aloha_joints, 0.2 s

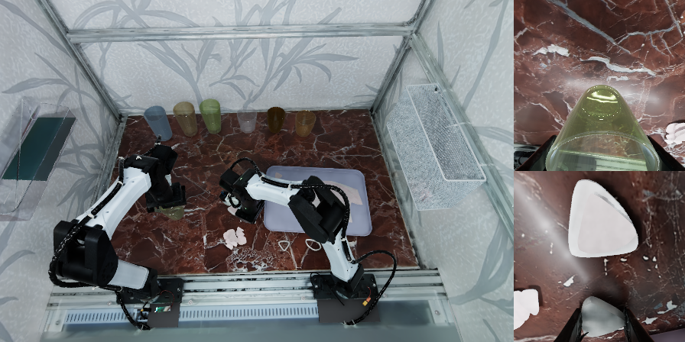R joints 50 119 83 -55 0 -11, 242 -15 16, -2 -1 -100, 87 -49 -1, 36. L joints -14 85 66 -71 0 -27, 240 243 122, -1 0 -100, 22 -98 0, 72. Camera -132 -36 963, 51 0 -86, -2 -100 -1
[-0.246, 1.480, 1.151, -1.231, -0.002, -0.471, 0.76, 0.880, 2.078, 1.454, -0.962, -0.004, -0.191, 0.38]

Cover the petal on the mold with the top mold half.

[-0.246, 1.480, 1.151, -1.231, -0.002, -0.471, 0.55, 0.888, 2.086, 1.613, -1.101, -0.004, -0.183, 0.25]
